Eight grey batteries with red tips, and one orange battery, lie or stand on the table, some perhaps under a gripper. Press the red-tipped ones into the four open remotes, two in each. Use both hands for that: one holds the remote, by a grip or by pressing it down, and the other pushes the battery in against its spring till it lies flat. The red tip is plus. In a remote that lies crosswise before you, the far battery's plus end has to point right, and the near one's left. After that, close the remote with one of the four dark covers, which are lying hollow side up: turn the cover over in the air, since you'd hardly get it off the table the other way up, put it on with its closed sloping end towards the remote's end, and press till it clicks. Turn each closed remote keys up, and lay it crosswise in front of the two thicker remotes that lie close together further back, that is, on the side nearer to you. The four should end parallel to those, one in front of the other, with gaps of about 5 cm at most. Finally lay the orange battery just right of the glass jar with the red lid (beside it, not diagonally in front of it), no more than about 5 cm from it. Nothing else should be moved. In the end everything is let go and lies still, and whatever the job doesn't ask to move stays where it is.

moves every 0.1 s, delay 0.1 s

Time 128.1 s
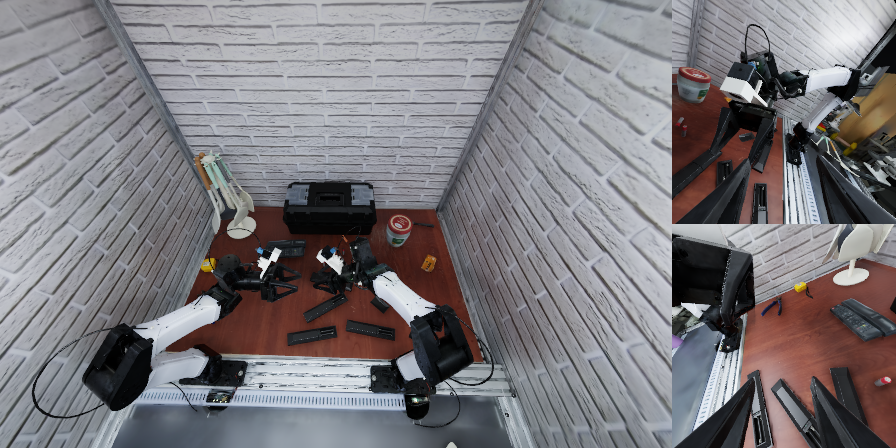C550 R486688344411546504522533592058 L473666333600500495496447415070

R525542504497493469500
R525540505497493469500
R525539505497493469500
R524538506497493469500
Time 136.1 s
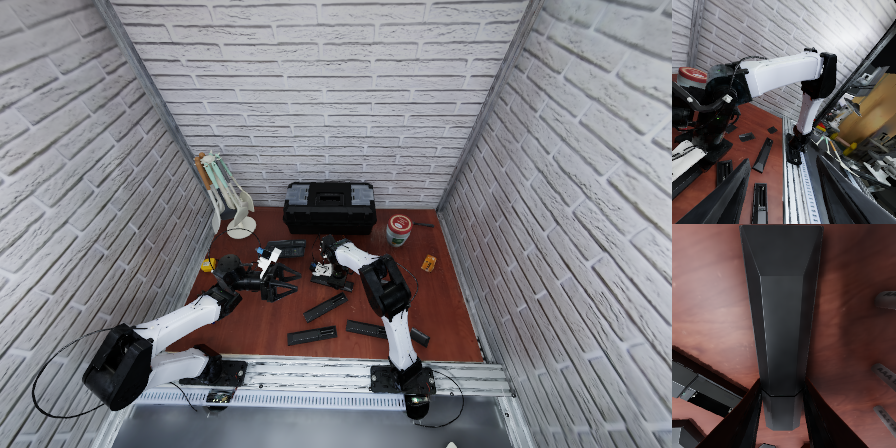C550 R503731360497600500529501596040 L473666333600500495496447415070

R499498503
R499496503 L496499501
R499493503 L491498502
R499485503 L494498501
R498478504 L498498500
R496465503502500504490 L504500498
R494456501502501507490 L507500498
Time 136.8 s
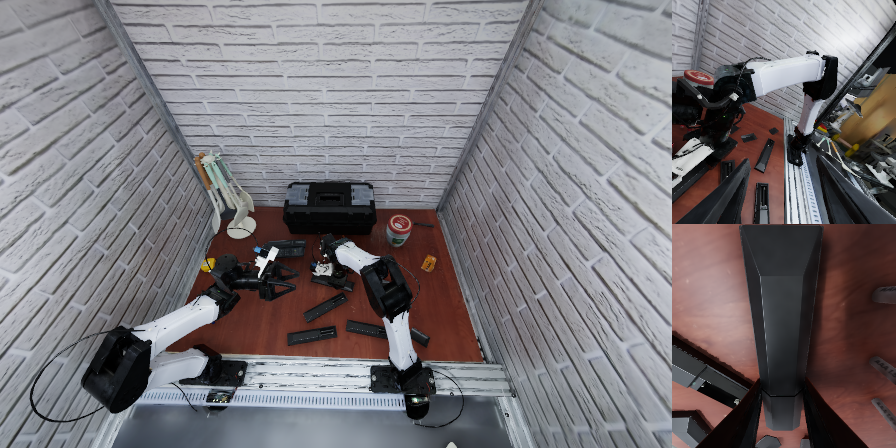C550 R503728359497600499529502596040 L472665333600500497497448415070

R492457494501502515490 L506500499
R490463489499503521490 L506499500
R488471484497503526490 L504500502
R488478483496504528490 L503500503
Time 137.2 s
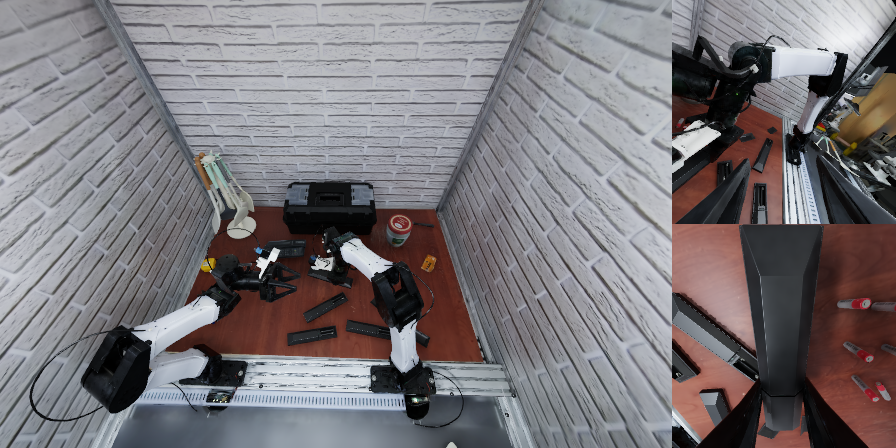C550 R501715357485599501530503595040 L473665332600500495496447415070

R484479485496504530490 L503499503
R481476487498504531490 L503499503
R479473489499504533490 L502498502
R478471490499505533490 L502497502
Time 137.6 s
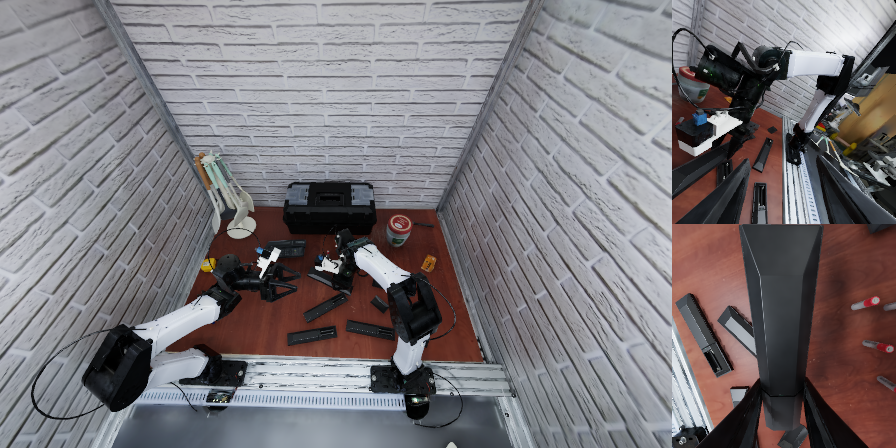C550 R501709349462592497532516594040 L473665333600500495496447416070

R478470491499505534490 L501497501
R478469492499504534490
R478468492499504534490
R479466492499504535490
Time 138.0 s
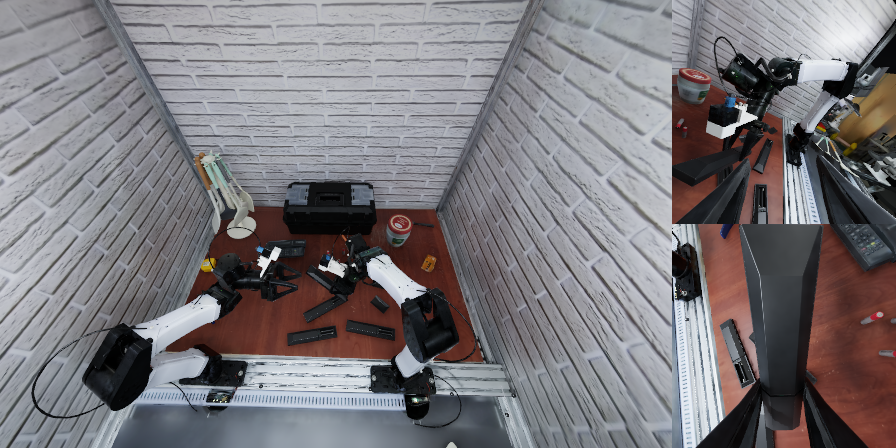C550 R498702343439579498531527591040 L473665333600500495496447415070

R479464492500504535490
R480462492500504535490
R481461493500504535490
R482459493501503535490
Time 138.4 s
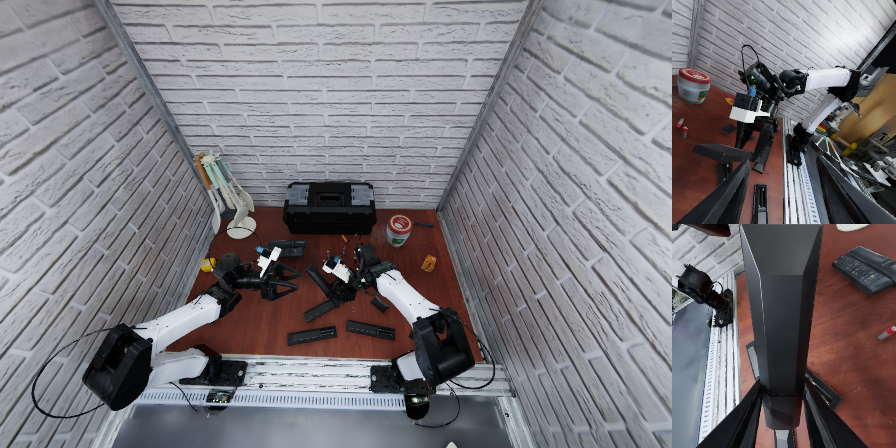C550 R495696337419559500528538588040 L473665333600500495496447415070

R483458494501503535490
R484455494502503535490
R484452494503502535490
R485449493504502535490
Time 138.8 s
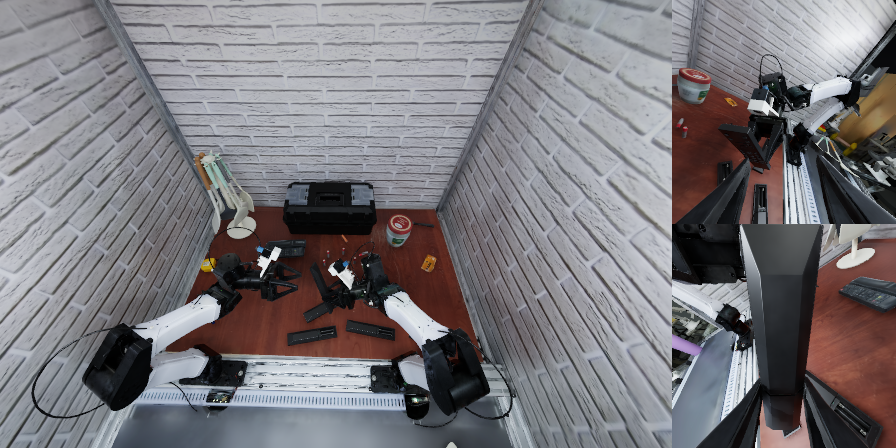C550 R492691332406535506523549584040 L473665333600500495496447415070

R483446492506502535490
R484446490507502534490
R488451491507501529490
R486457495507502524490
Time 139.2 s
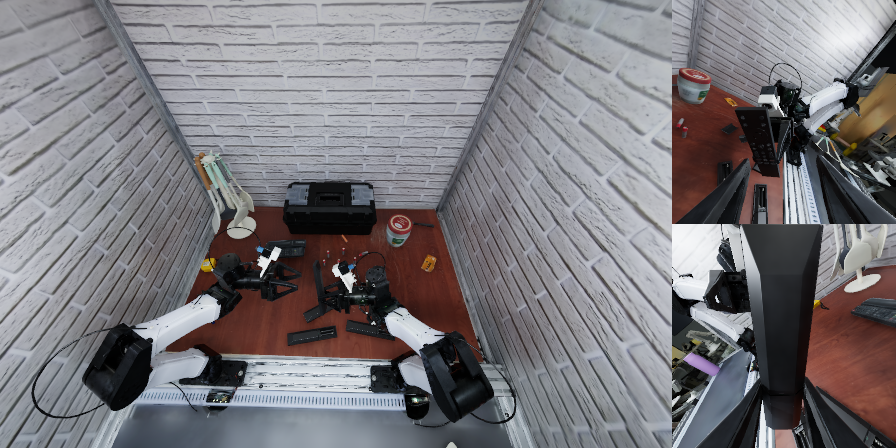C550 R489684328401512508513556582040 L473665333600500495496447415070

R486462499507503519490
R486466503508503515490
R490473506508504512490
R491480507506505509490
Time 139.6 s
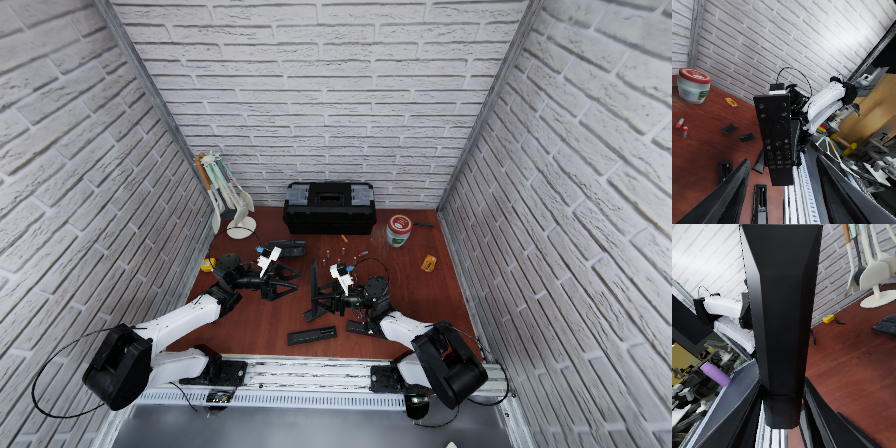C550 R484678325400498507504557582040 L473665333600500495496447415070

R492483508506504507490
R491485508506504506490
R490486509506504505490
R492486510506504505490
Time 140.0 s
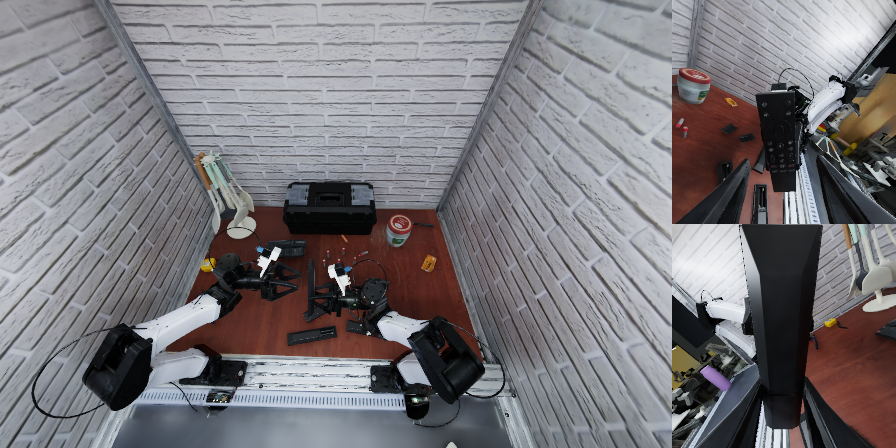C550 R482677325400495508504557582040 L473665333600500495496447415070

R494484510506503505490
R497486511506503505490
R497487509506503505490
R498487509506503505490
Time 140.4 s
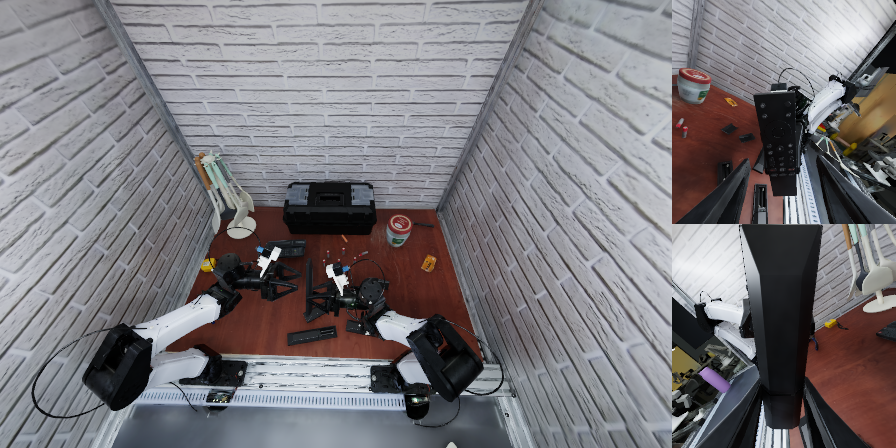C550 R481676325400495508504557582040 L473665333600500495496447415070

R498486508506503505490
R498486506506502505490
R499487504505501504490
R500491501504501503490
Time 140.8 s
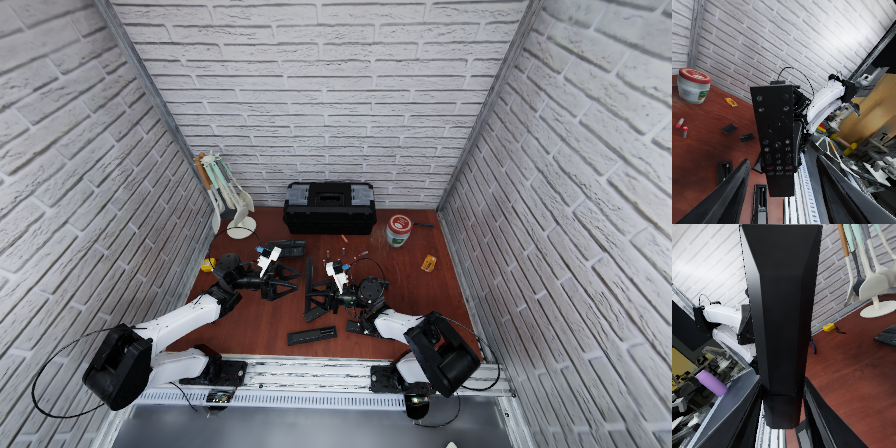C550 R480675327401492510504555583040 L473665333600500495496447415070

R500495500
hold
hold
R500502499
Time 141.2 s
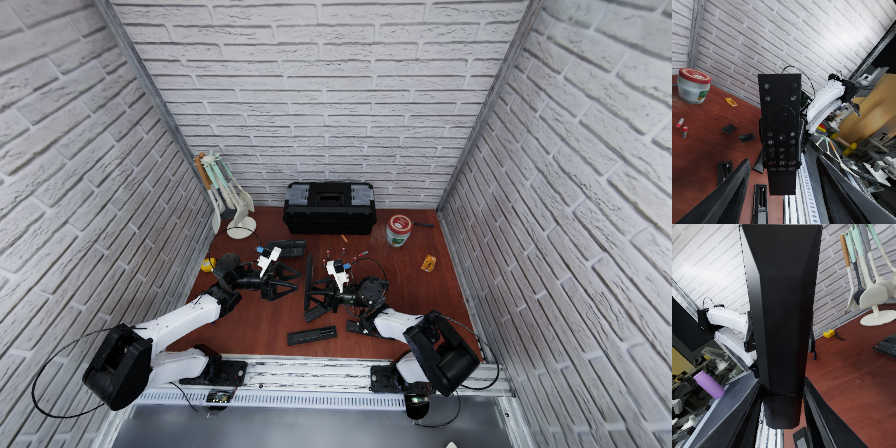C550 R480673328401489511503552585040 L473665333600500495496447415070

R500503499
R500503499
R500503500
R500503500
R500502500
R500502500
R500502500
R500503500 L506500501
R500502500 L511499501
R500502500 L514498502
R500502500 L512496503
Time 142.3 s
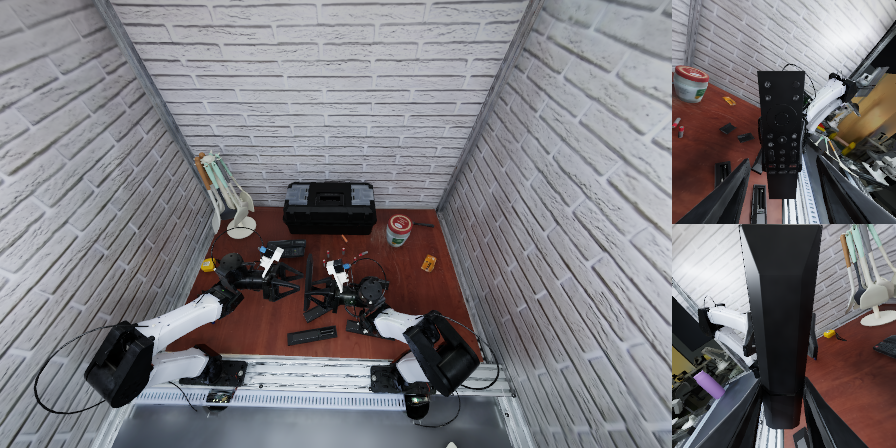C550 R480673328401489510503552585040 L475665333600500494495446416070

L510496504
L509497504
L508497504
L508497503
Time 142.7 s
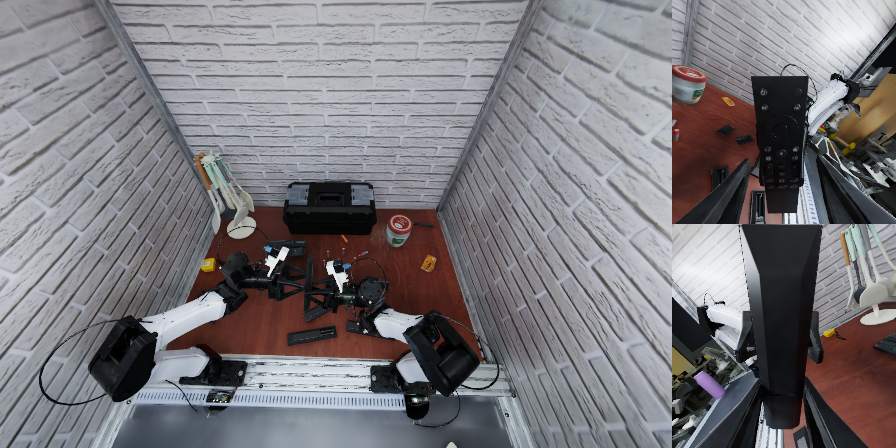C550 R480673328401490510504553585040 L479665333600501494495446416070

L508496503
L506496502
L503496502
L501496502
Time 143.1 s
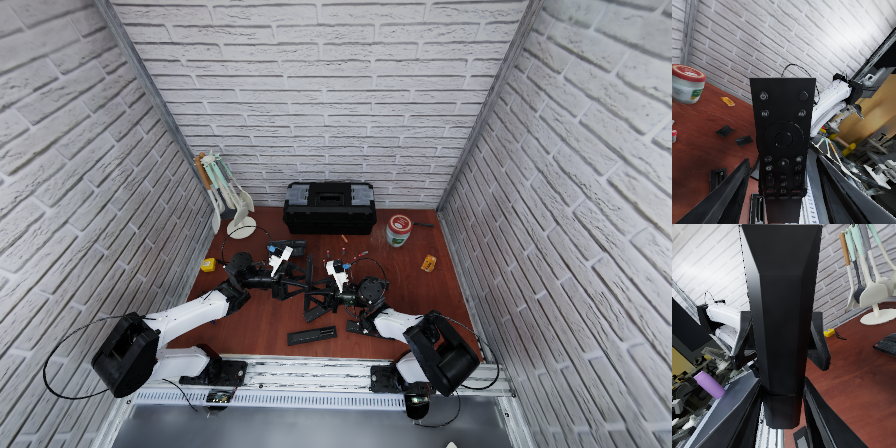C550 R480673328401490510504553585040 L481665333600501494496446416070

L500496502
L500496501502499498460
L500496501502500498460
L500496501502500499478
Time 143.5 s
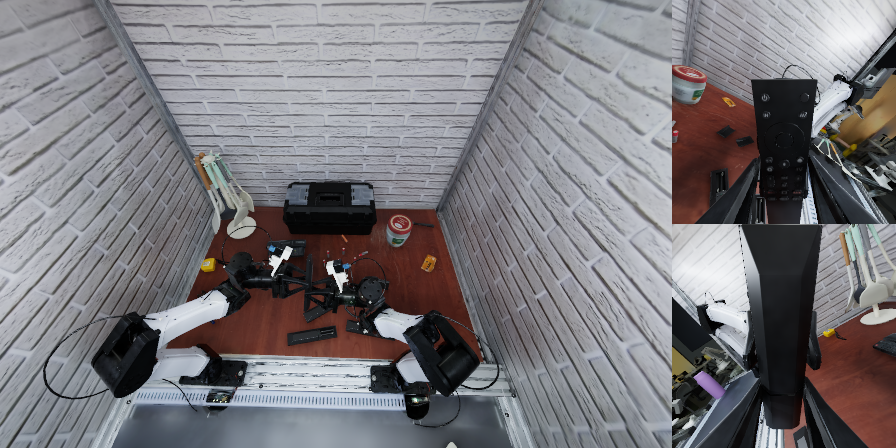C550 R480673328401490511504553585040 L481665334600501495496446416046

L500497501502500499490
L500496500502500499490
L500497500502500499490
L500497500
L500497500
L500497500
L500497500
L500497500
L500497500
L500497500
L500497500
L500497500
L500498500
L500498500
L500498500
L500498500
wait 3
R500501499500499499526
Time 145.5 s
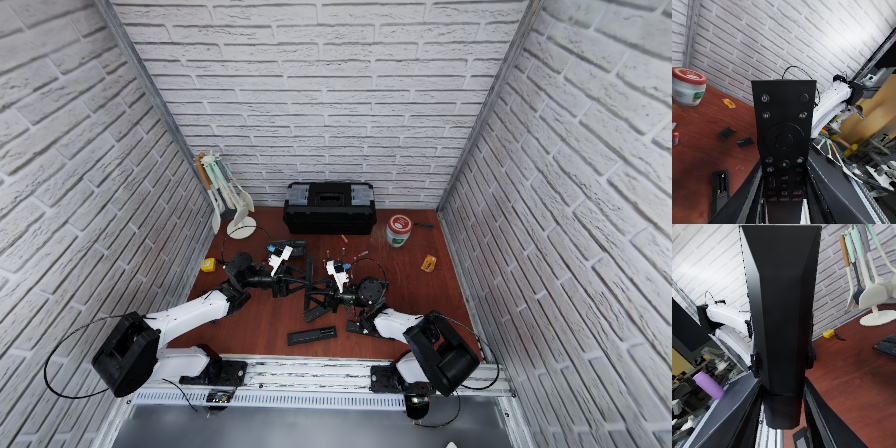C550 R480673328401490511504553585040 L481665334600501495496447416040

R500501499500499499526
R500501499500499499518
L499506499497500502490
L499509499496500502490
